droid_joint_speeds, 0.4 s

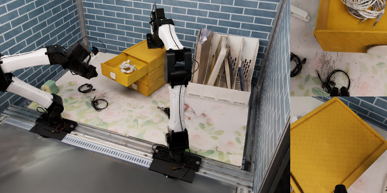R joints 32 105 113 -53 1 0, 422 -50 291, 60 36 -72, 52 -86 0, 0. L joints -51 44 47 -52 -24 -25, 194 177 202, 69 -21 -69, -28 -96 1, 3. Camera -777 -466 919, 75 29 -60, 36 -93 0

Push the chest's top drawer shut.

[0.00, 0.00, 0.00, 0.00, 0.00, 0.00, 1.00, -0.34, 0.12, -0.09, 0.21, -0.21, -0.15, 1.00]
